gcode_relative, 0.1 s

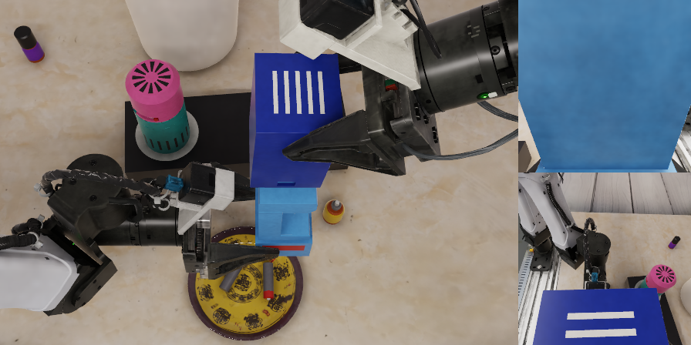R 213 -41 398, 2 84 -54, 100 0 4, 64. L 206 -21 168, 0 -100 -4, -100 0 2, 64. Camera 3 -2 745, 41 -2 -91, -1 -100 2

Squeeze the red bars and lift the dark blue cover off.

T1 G91 G1 X0.0 Y0.0 Z0.0 A0.1 B-0.1 C0.0 S22.4
T2 G91 G1 X0.0 Y0.0 Z0.0 A0.0 B0.0 C0.0 S23.4
